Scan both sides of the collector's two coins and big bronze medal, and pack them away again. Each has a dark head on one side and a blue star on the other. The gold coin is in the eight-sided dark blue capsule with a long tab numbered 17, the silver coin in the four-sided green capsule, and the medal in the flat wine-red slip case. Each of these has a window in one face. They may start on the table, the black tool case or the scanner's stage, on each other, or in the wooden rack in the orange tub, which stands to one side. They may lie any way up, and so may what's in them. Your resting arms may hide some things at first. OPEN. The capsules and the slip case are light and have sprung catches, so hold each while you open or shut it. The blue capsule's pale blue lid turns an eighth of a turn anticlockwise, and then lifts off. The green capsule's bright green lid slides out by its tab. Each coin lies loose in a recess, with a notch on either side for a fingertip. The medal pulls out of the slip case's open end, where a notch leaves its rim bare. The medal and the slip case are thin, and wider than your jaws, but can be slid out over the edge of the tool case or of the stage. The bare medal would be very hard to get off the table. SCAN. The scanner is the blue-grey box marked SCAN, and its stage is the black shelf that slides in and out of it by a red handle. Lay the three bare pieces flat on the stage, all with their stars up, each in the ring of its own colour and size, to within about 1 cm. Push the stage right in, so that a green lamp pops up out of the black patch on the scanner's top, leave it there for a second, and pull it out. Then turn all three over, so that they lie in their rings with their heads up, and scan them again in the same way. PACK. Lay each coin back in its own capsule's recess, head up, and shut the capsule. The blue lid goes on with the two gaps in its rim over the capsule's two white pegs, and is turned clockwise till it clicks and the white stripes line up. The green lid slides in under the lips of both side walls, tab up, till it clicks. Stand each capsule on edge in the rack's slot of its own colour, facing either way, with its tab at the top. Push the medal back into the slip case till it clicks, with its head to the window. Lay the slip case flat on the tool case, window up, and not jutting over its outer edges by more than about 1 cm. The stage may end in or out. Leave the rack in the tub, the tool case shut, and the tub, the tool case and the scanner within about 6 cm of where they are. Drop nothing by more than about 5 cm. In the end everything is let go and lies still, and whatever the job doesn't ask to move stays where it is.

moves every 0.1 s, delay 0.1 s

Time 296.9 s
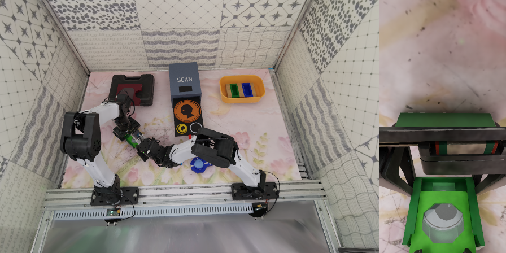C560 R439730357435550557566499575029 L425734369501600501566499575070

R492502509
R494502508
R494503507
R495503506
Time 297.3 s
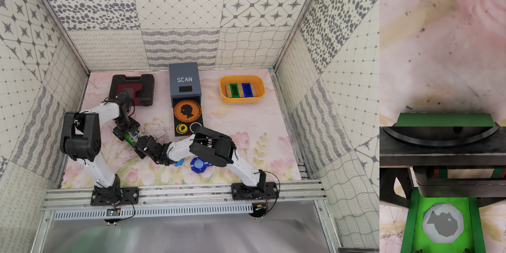C560 R437730358435551557566499575029 L425734369500600501567499575070

R493502508
R494502508 L502500499
R496503507 L504500498
R499503506 L506500497
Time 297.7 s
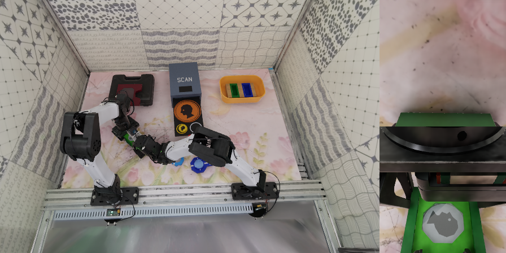C560 R435730359436551557566499575029 L424734370498600502567500575070

R498501506500500500490 L506500496498500498490
R498500506500500501490 L507500496498500497490
R498500506 L506500496498500497490
R498500506 L506500496498500497490
R498500506 L506500496498500497490
R498500505 L506500496498500497490
R498500506 L506500496498500497490
R498500506 L506500496498500497490
R498500506 L506500496498500497490
R498500505 L506500496498500497490
R498500502501500501516 L507500496498500497490
R498500499501499501516 L507500496498500497490
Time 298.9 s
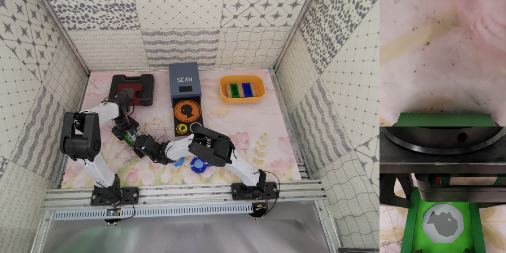C560 R435730359435551557566499575038 L424734370498600502567500574070

R499500499500499501512 L506500496
R499500497 L503500498
R506492491 L503500498
R514484484 L503500498
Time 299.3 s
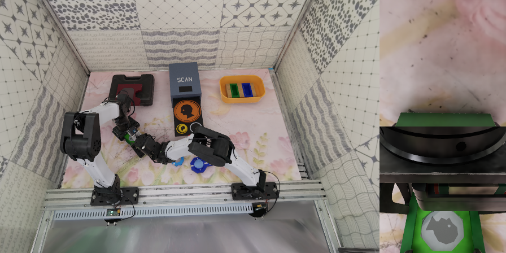C560 R435730360435550557566499575044 L425734370498600502567500574070

R521476479 L506485499498499497490
R525468476 L507469501499499497490
R527461485497506504500 L515462510498496492490
R531460496493513507500 L522460521499493489490
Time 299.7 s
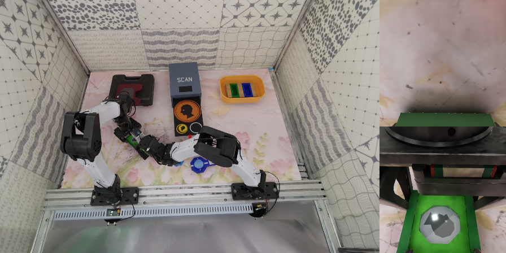C560 R442724355434550556565500576044 L430730366507600493566501575070

R525471500493512506500 L516469523502494491490
R528479502490514506506 L520477522499493489490
R531482501488515506506 L525481521497491486490
R527487499489512504500 L521484521498492489490
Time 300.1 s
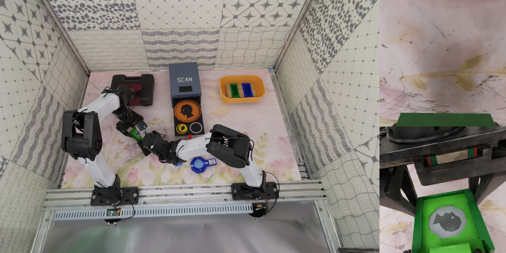C560 R448715356438549561574510566049 L437723370521597489561496579070

R529480500489514507500 L526480524499492486490
R530468504490517510500 L528480522497491485490
R526467505493515510500 L520486519498493489490
R527460508493517512507 L523485519497492488490
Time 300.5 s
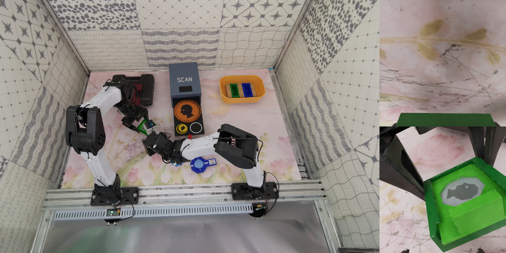C560 R455713356443554562580520556049 L446717375539591488553489584070

R531461509491519512507 L526482519496492486490
R528470507493516509500 L520486519498493489490
R531468507492517510500 L524484521498492487490
R534466507491519511500 L527482521496491485490
